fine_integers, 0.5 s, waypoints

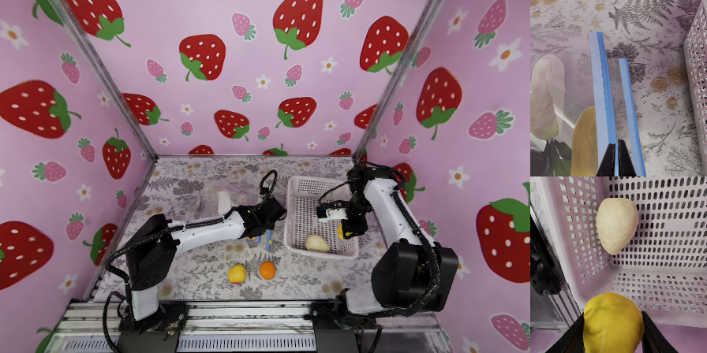R 231 -332 164, -14 3 -99, 97 -17 -14, 50. L 327 -49 95, 63 -9 -77, -15 -99 -1, 3. Camera -51 -55 796, 64 0 -77, -1 -100 0
23067,-33191,16400,-23173,-19452,1317,5016,32681,-4904,9495,29130,-2211,10432,295

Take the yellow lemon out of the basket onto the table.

23067,-33191,16400,-23173,-19452,1317,4421,32295,4286,10814,28951,-2227,10874,0
